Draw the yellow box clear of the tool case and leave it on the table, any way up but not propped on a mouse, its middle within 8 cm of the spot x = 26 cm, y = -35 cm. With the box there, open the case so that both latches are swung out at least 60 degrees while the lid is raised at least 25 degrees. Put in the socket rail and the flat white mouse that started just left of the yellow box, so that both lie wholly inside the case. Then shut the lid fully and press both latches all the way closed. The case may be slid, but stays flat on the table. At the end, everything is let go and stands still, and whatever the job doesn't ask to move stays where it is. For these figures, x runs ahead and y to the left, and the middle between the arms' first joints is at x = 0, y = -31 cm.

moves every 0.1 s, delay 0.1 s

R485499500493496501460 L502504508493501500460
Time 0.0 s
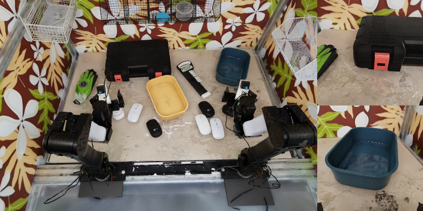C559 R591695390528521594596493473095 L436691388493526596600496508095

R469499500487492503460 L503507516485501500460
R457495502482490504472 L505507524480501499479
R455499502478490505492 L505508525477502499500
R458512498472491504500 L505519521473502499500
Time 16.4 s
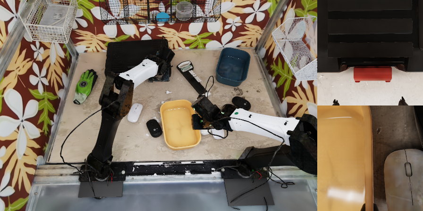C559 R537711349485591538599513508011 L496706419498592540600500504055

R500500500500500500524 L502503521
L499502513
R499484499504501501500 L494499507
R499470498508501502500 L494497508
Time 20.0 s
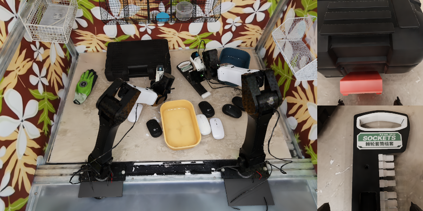C559 R543710421476577559590494544081 L498711417499559581600500501046

L496497502
R501502499 L498490504494498499500
R501502499 L499483505488499499500
R501502499 L502481505489500498500
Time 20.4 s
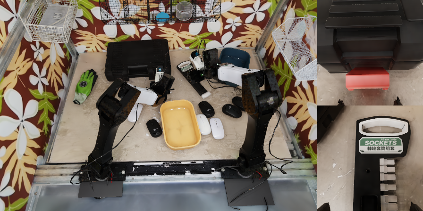C559 R542709422475577559589494545081 L497711417496563578600502504046

R501502499 L501478506488501497500
R501502499 L498481502486501498500
R501502499 L500479502486501497500
R500502499 L501479503485501496500
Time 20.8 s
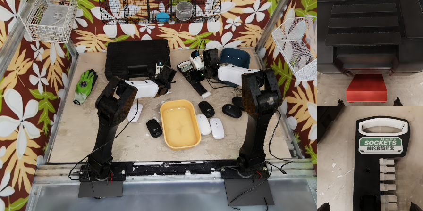C559 R542709422475577559589494545081 L497708419495570571600502505046

R501502499 L500485501484502497500
R501502499 L499490500483502497500
L498498500482502498500
L498506498479502499500
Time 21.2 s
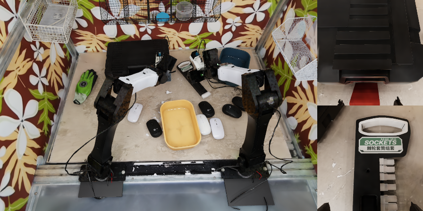C559 R542709422475577559589494545081 L498699422497577564600499505046

L498510497480502500500
L498510494484502500500
L498509491489501499500
L499507492492501499500
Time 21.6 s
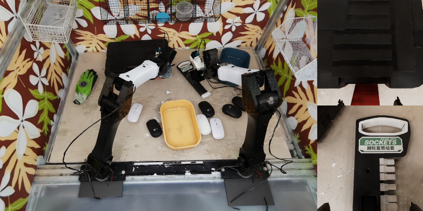C559 R542709422475577559589494545081 L498700423497585553600501504046

L500505496495501498500
L501503499496501498500
L502501501497501498500
L501501501
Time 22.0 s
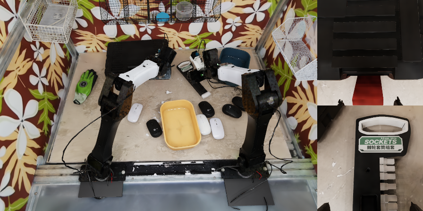C559 R543709422475577559589494545081 L497701421497587549600501504046

hold
hold
hold
hold
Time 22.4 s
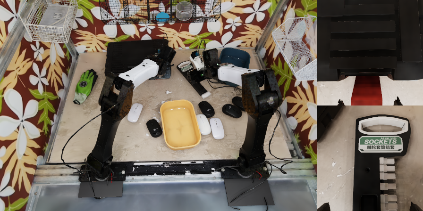C559 R543709422475577559589494545081 L498702421498588548600500504046

hold
R499508505 L500499502500500500460
R499516509 L500500503500500500460
R498522514 L500500504499500500476
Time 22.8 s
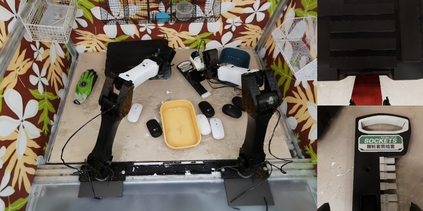C559 R543711422475578558589495545081 L498702421499588548600500504014

R497520518 L500501503
R496511518505500502500 L500502503498500500500
R495504518506500502500 L499502502497500500500
R494502516506500502500 L499509500
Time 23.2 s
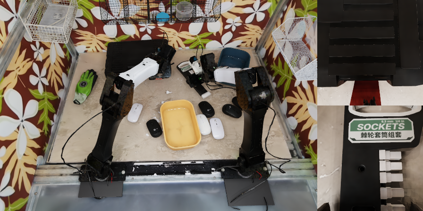C559 R543721423477580555589495545081 L498702423499588547600499504000

R494503516506500502500 L499515497
R494504512505500501500 L499520491
R495506508503500501500 L500524487
R496509504 L502522486
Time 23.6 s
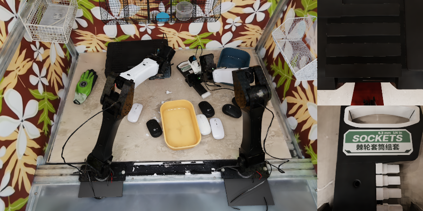C559 R542722427476577559589494545081 L497705422498589545600500504000

R497512503 L503515487
R498512500 L503510489
R499512498 L504506489
R499512497 L504503490
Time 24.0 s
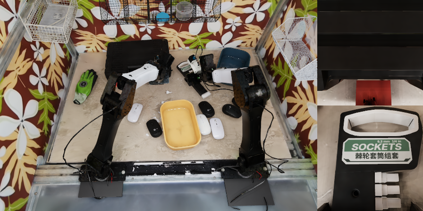C559 R541722429474575561589495545081 L496713420498590544600500505000

R499512496497500499500 L504506489
R499512496497500499460 L504509489
R501512495497500499460 L504512488
R502511494496500499476 L504512488
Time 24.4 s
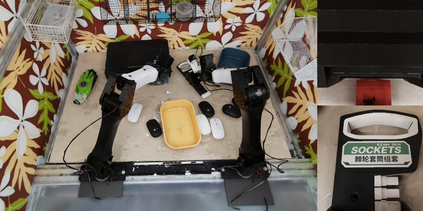C559 R541722430474574562589494545059 L496713420498588547600499506000

R502512493496500499484 L504511488
R501512493496500499484 L504497485497502501500
R502512493496500499484 L504482482497502501500
R502499492496500499490 L499472478500502501540
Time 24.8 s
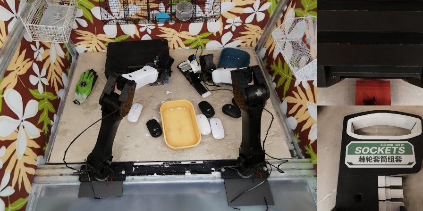C559 R541722430474574562589494545056 L496713420498588548600499506000

R502487490496500499490 L495462475503502501540
R502475488496500499490 L483462476512502500540
R502464486496500499490 L473465480520501500526
R505455481497498499490 L466470484526501501518
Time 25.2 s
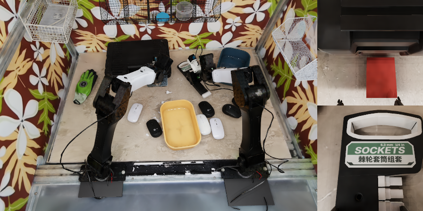C559 R541722429474576560589495545056 L492708412498588548600500505053

R507448481500496500490 L468469493531501500506
R513446477503492501490 L471465500533501499500
R517447473505488502490 L471461505534500499500
R516451477507488503490 L478461509530499498500
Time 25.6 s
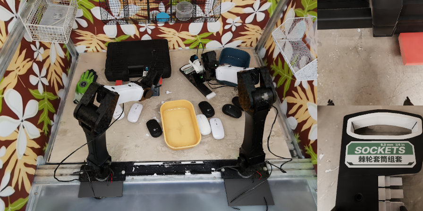C559 R546716419476582552587496548056 L480706403497576565600501502065

R515454477508485503490 L478461507530499499500
R513455475509483504490 L477462503529500499500
R510457475508482504490 L476466499527499499500
R512456474509482505490 L485467503521499499500
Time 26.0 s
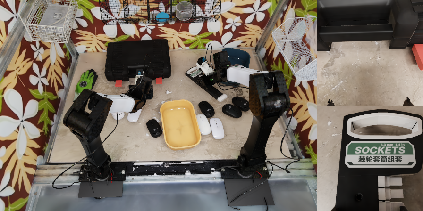C559 R553712411471583548583497556056 L473703402497564577600501502065

R513455473510481505490 L495467508517499498500
R511459473509482505490 L500470507513500498500
R511459471508481504490 L498476504510499499500
R511460469508480504490 L497480502508499499500
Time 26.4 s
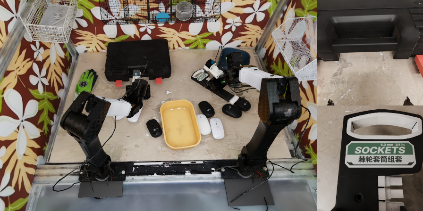C559 R561707403465583544576498566056 L471700403498556583600500502065

R509463469508481504490 L496482501507499499500
R511463465508481505490 L497485500506499499500
R510464466507481505490 L498492500503499500500
R509466467507481505490 L499498499
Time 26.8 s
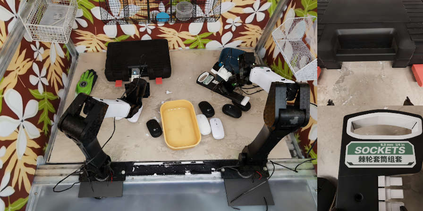C559 R568703394459583538566498575056 L471695404498550586600499502065

R502469476507485505490 L499502499
R499469480508486505490 L500502499
R498467484509488505490 L500503499
R499466486510489505490 L500503499
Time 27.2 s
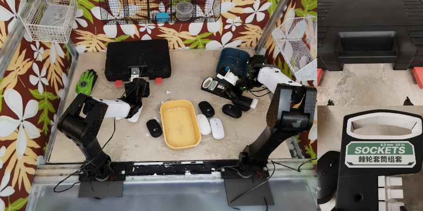C559 R573702386454583531557501582056 L470694404498549587600500503065

R500465489510491505490 L500502499
R498466492510492504490 L500502499
R497467494510492504490 L501502499
R497467495510493505490 L500502499
